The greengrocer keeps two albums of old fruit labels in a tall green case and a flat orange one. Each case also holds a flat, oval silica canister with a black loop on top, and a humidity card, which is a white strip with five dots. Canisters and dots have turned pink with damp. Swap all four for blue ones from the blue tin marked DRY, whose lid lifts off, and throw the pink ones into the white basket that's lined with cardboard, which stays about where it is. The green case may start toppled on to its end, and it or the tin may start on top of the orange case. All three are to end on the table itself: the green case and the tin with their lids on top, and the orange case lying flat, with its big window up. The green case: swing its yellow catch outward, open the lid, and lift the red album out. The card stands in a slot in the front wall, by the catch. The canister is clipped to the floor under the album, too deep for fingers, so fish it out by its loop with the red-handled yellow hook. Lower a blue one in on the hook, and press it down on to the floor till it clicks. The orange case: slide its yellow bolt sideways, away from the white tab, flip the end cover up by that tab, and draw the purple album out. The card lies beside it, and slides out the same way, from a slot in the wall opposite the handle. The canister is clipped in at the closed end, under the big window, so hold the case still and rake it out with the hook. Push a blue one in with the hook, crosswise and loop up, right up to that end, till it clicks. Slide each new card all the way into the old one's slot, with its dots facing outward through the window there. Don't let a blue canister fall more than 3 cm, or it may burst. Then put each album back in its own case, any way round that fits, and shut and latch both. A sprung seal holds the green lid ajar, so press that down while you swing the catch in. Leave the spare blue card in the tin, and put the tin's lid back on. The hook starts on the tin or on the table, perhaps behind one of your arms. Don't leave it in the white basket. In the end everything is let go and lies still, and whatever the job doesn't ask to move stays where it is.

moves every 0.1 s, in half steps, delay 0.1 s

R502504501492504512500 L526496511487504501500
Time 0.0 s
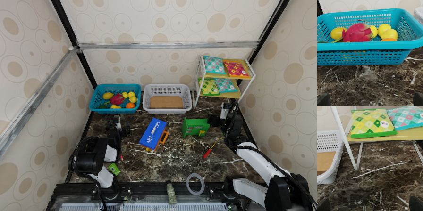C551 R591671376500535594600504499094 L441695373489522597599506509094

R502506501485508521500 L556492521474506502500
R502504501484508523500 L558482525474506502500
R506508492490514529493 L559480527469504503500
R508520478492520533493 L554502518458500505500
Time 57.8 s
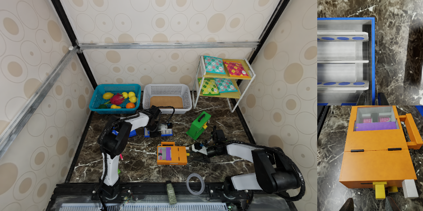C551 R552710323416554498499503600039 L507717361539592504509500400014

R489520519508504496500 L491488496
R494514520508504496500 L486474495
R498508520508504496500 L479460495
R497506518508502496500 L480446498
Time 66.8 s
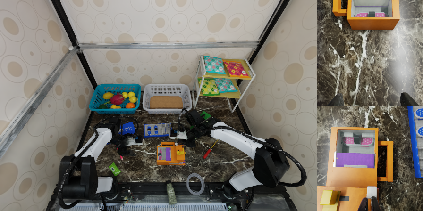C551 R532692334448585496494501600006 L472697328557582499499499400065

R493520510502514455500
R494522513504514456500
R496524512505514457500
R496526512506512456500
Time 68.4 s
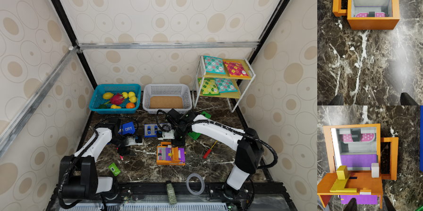C551 R528691333476597495502506600038 L472697328557582499499499400065

R568514489508500537525
R561522493511496537531 L527498499
R559524495514494536525 L554496499
R563524493514494536513 L579494499
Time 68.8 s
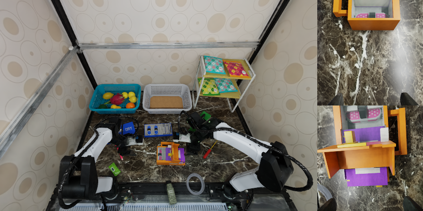C551 R543694328460591495505508600086 L474697327557582498498499400065

R543514498515492527500 L559494502
R528520498515490527500 L559492507503490499500
R519528496516488530500 L563492507503488499500
R522538489514490529500 L573490507504490498500
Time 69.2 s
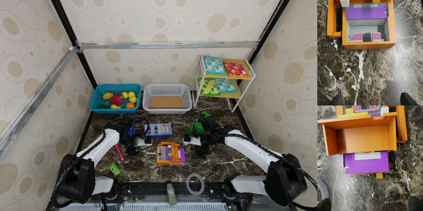C551 R551697327446584497504506600093 L485697326557582496496498400065

R519528496515492525500 L559490509504490498500
R503510502515492517500 L547494516504488498500
R497502508515494510500 L541498518506490499500
R498502503511496505500 L541502518506492499500
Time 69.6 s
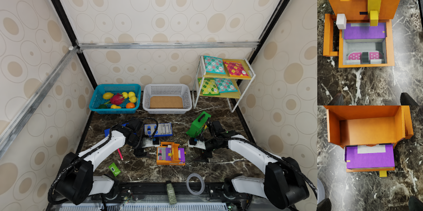C551 R554701326437577498501504600093 L494696325557582496497497400065

R503506499506498502500 L537502516507494497500
R504506498 L531500519507494497500
R506508499 L526498518507494497500
R506506499 L526500515507496497500
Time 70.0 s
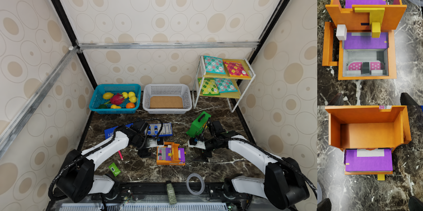C551 R553701326435576499499501600093 L499697325557582496498497400065

R504504501 L526500515507496497500
L526500515507498497500
L521498515507498497500
L516496516507498497500
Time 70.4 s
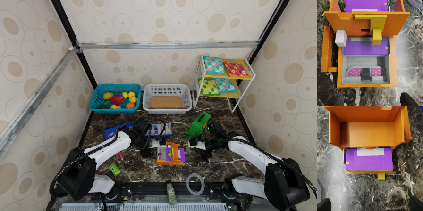C551 R554701326435576499499500600093 L502698325557582496499497400065

R503504499 L513494516507498497500
L510492517507498497500
L511492515507498497500
L511490515508498496500
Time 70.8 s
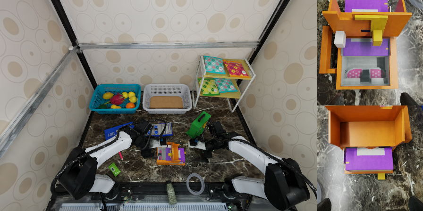C551 R554701326435576499499500600093 L503699325556583496499496400065

L511490515508500496500
L510490514508500496500
L506492512507500497500
L504494508
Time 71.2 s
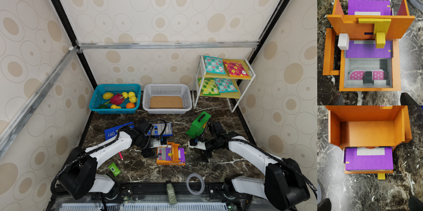C551 R554702326435576499499500600093 L503698326557582498500498400065

L504496505
L501496503
hold
hold
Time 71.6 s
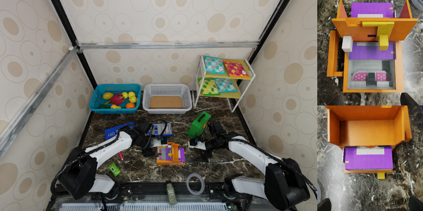C551 R554702326435576500499500600093 L504698327558582500500500400065

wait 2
R480520501 L498520496
R463538501 L499534494
R460542502 L497542493
R461540507 L495554489
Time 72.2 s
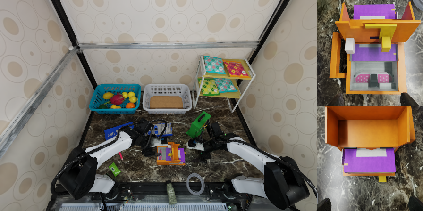C551 R551705325436577499498500600093 L504698327558581501500501400065

R467530516503506502500 L497554491
R473520515503506502500 L497544491
R478516511 L498540492
R480514511 L497538493
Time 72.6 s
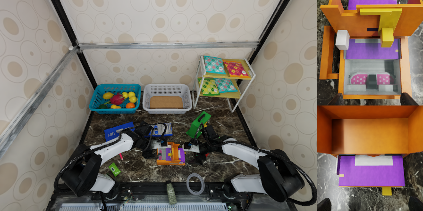C551 R547710325436577499498500600093 L504704327558581500499501400065

R483512507 L496536492
R485514504 L495530489495500504500
R484514506 L495522489
R483514503 L495520489
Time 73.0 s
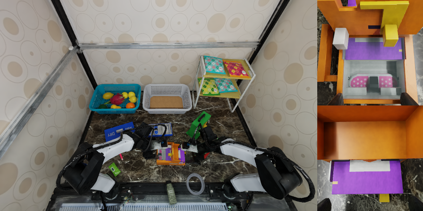C551 R546712326436577501499499600093 L505706327558581501499501400065

R484516501 L494518488
R484514501 L494518488
R484514501 L494516488
R486510503 L494512491
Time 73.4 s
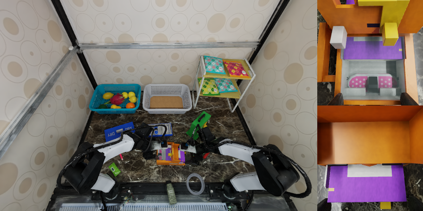C551 R544714326436577500500499600093 L504707327558581500499501400065

R491506503 L495510494
R493504503 L495510494
R494504501 L495508494
R494504501 L495508494
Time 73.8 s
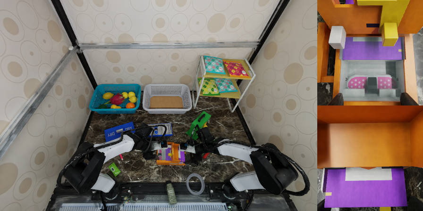C551 R543714326436577501500499600093 L505708327559581500500501400065

R496504499 L495508494
R496504499497500501460 L493508495
R496502499499500502460 L495508494
R497500501500500500460 L493508493
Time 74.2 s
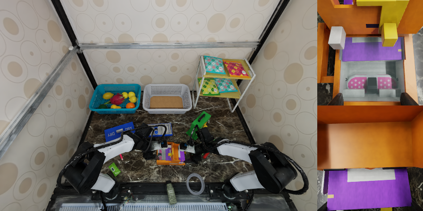C551 R543715326436577501500499600080 L505708327559581500500501400065

R498500499500500500460 L495508494
R498500499500500500460 L493508495
L493508495
L493508495
L492508494
L492508494
L493508495
L493508495
L492508494
L492508494
R526500501 L493508495
R554500499 L493508495
R577502495 L493508495
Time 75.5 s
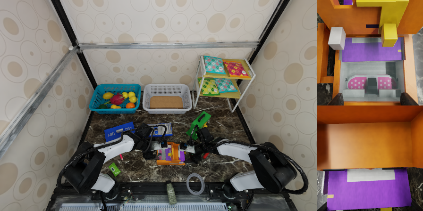C551 R544715327435576501500500600080 L505708327559581500500501400065

R592500493 L492508494
R594502490 L492508494
R594500487501496496490 L492508494
R588486485501494496490 L492508494
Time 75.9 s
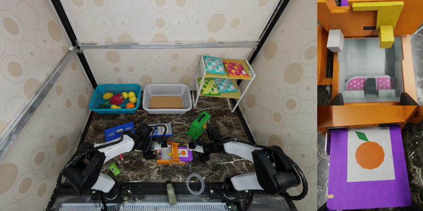C551 R556715327434575502502500600080 L505708327559581500500501400065

R582472484499494494490 L492508494
R581440485503500499490 L490508493
R577412483505506506490 L490508493
R573388482509516516490 L492508494
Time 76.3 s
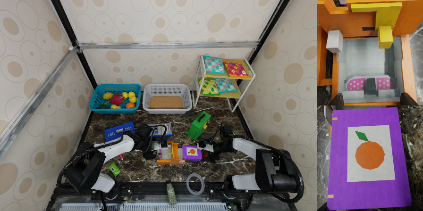C551 R571712329436577507508498600080 L505708327559581500500501400065

R564376478508524523490 L492508494
R548372477506528531490 L492508494
R534370479506530533490 L492508494
R524370487507532536490 L492508494
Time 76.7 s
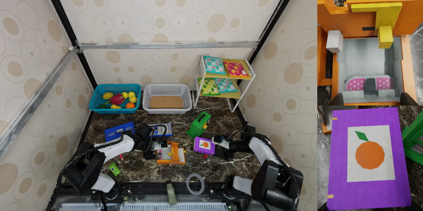C551 R586696331437573525527491596080 L505708327559581500500501400065

R521372495505536538490 L492508494
R521380505505538538490 L492508494
R524386512505540538490 L492508494
R530398523504544537490 L492508494
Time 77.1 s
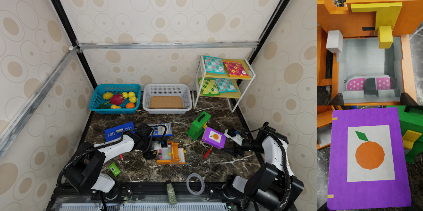C551 R594681333437565541547490588080 L505708327559581500500501400065

R538408533502548536490 L492508494
R544432545499546533490 L492508494
R549450556497546532490 L492508494
R544464552499538526490 L492508494
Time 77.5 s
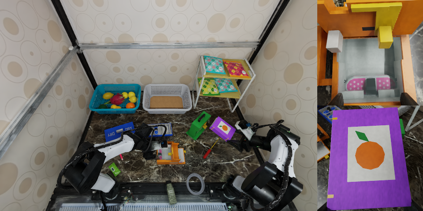C551 R602672339442559556567496574080 L505708327559581500500501400065

R544478560501534520490 L492508494
R547488566503532517490 L492508494
R551500577503532514490 L492508494
R538498558503524509490 L492508494
